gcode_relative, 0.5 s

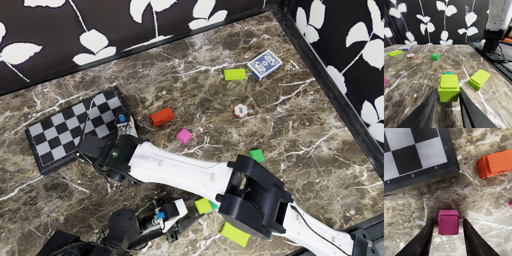R 409 55 20, 40 -8 -91, -16 -99 2, 50. L 220 -42 44, 4 -99 -15, -100 -4 1, 39. Camera 137 -8 759, 37 -13 -92, -36 -93 -1

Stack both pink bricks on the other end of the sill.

T1 G91 G1 X0.1 Y-0.9 Z-0.7 A-0.2 B-0.1 C-0.1 S50.7
T2 G91 G1 X-0.7 Y0.1 Z-1.1 A0.2 B0.2 C0.1 S29.1
